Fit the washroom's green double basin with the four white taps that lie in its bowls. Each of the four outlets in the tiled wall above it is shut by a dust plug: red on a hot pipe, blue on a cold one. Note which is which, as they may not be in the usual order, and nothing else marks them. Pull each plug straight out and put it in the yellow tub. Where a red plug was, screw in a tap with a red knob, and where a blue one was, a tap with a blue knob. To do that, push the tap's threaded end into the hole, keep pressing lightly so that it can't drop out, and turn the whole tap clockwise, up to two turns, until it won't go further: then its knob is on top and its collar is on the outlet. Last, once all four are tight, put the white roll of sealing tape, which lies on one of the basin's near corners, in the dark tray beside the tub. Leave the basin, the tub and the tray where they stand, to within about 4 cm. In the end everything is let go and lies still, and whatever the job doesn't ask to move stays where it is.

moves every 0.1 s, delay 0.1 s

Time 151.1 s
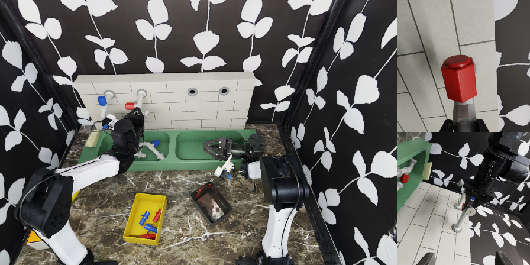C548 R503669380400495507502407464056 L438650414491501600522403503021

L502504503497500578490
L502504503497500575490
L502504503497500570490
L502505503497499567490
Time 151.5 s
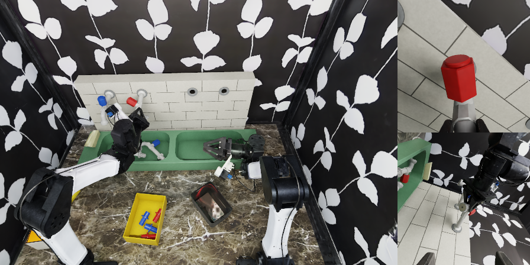C548 R503669380400495507502407464056 L438650414492498600580440505021

L502505503497499563490
L502505503497499561490
L501504504497499559490
L500504504497499557490
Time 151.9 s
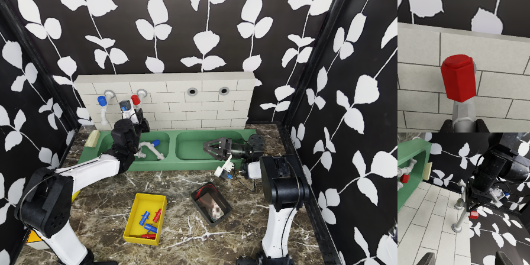C548 R503669380400495507502407464056 L437650414495497600600493505021

L500504504498499542490
L501504503498499531490
L501503503498500526490
L502503503498500523490
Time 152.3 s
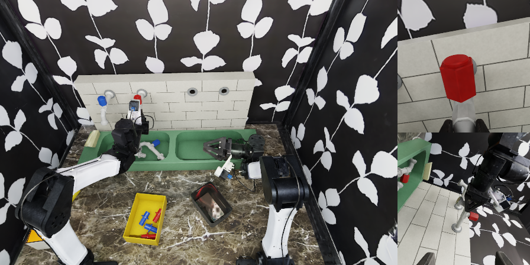C548 R503669380400495507502407464056 L437650414495496600599515506021

L502503503498500523490
L502503503498500522490
L501502503498500522490
L501502503498501521490
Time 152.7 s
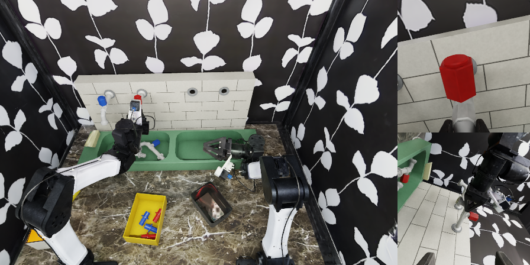C548 R503669380400495507502407464056 L437650414494497600598517506021

L502502502498501520490
L502502502498501519490
L501502502499501519490
L501502503499501519490
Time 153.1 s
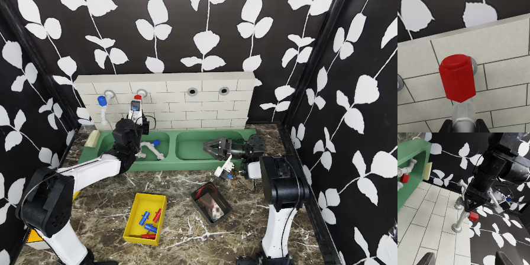C548 R503669380400495507502407464056 L437650414494497600598519507021

L502502502499501519490
L501502502499501508536
L501502502499501497536
L501503502499501494528
L500506500499501490500
L499508485499500491500
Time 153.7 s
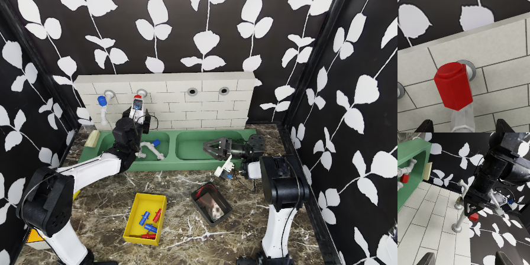C548 R503669380400495507502407464056 L438649415495496600597525506056

L499508470499500491500
L499508456499500491500
L498498461501500490500
L498494463499496485500
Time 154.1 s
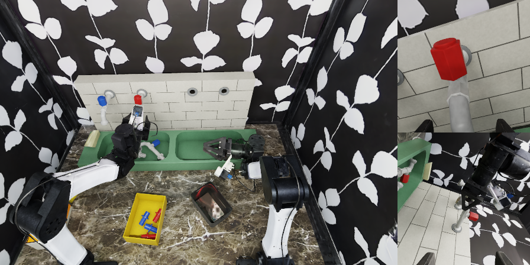C548 R503669380400495507502407464056 L438653408497500600597526503056

L497501465496493481500
L497516465490490476500
L496525468486489474500
L494532474484487472488
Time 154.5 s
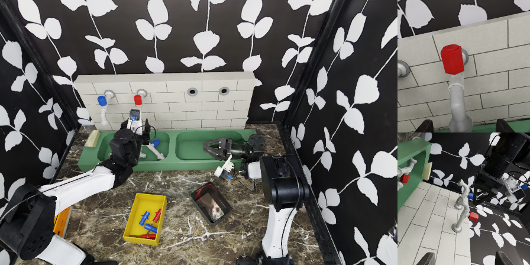C548 R503669380400495507502407464056 L441649399495501600599515505056

L493536476483486471488
L494537479484486470493
L495534481485486469500
L496534485487485468500
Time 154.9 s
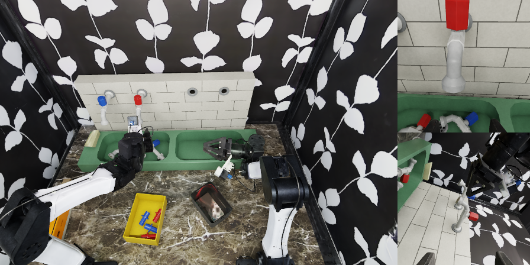C548 R503669380400495507502407464056 L442660394488520597599496513045

L497538488487486468500
L499545493486486469500
L502553497485487470500
L504556503485489471500
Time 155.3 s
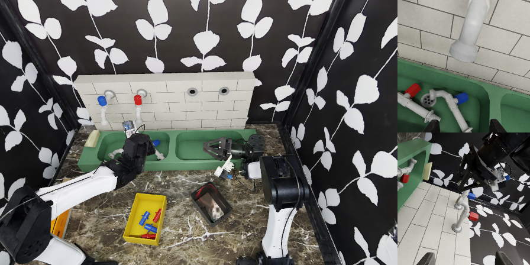C548 R503669380400495507502407464056 L443669392486534593594475524045

L504554507486489471500
L501541507489490475500
L501537512490490476500
L503535515490490477500
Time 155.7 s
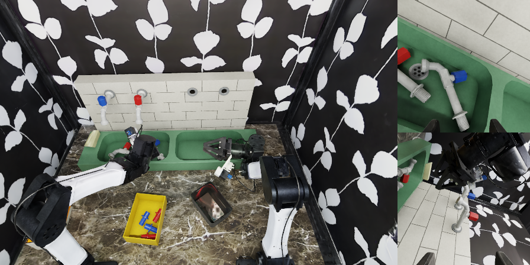C548 R503669380400495507502407464056 L445685394488549586586461534045

L503536517490490479500
L501529509492492484500
L499523508492492486500
L499516510493491488500
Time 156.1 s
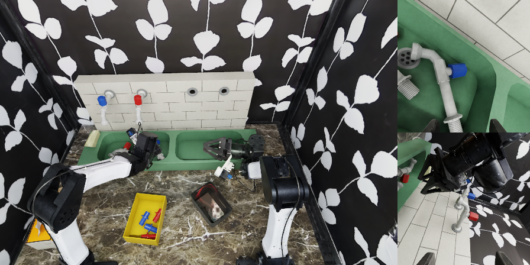C548 R503669380400495507502407464056 L447693400492557582578453540045

L498514514493491489500
L496517510493491490500
L495519505493491492500
L495518503493492492500
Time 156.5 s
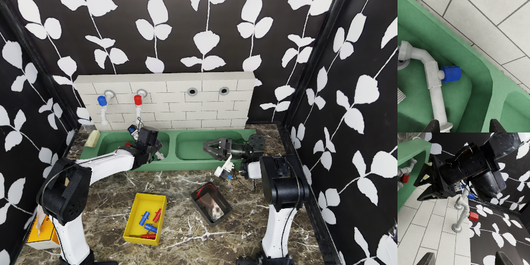C548 R503669380400495507502407464056 L448695406494560580574449544045

L495515502494492493500
L494514502494492493500
L494514502494492494500
L495515502494492494500
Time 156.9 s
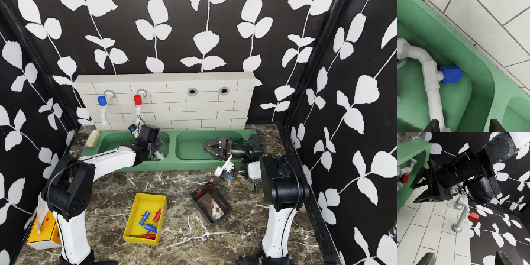C548 R503669380400495507502407464056 L448696409494563577572448547045

L494514499495492495500
L494513496496493495500
L493512495496493495500
L493510495497493495500
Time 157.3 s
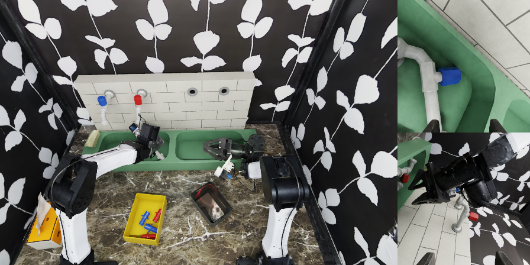C548 R503669380400495507502407464056 L448697410495565576571448549045

L493510495497493496500
L493510495497493496500
L494510495497494497500
L495509496498495498500
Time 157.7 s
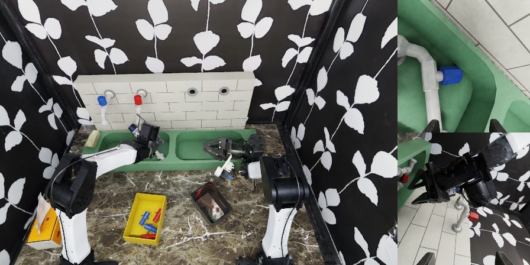C548 R503669380400495507502407464056 L448698410494565576568447550045

L496508496498496499500
L496507496498497500500
L497505497
L497503498
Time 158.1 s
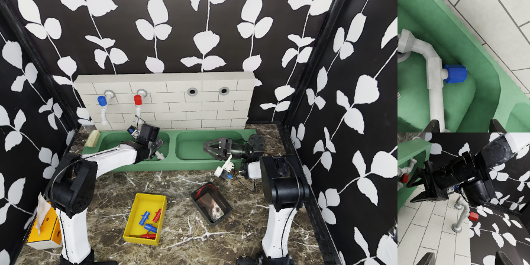C548 R503669380400495507502407464056 L447699409493567574565446554045

L498501499
hold
hold
hold
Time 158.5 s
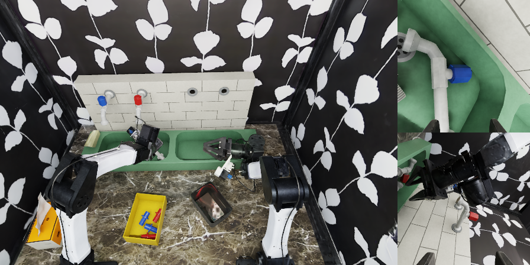C548 R503669380400495507502407464056 L447700408492567574565447555045

hold
L500506503497501501500
L500514504492500503500
L498518502489500504500
L497516499488500504500
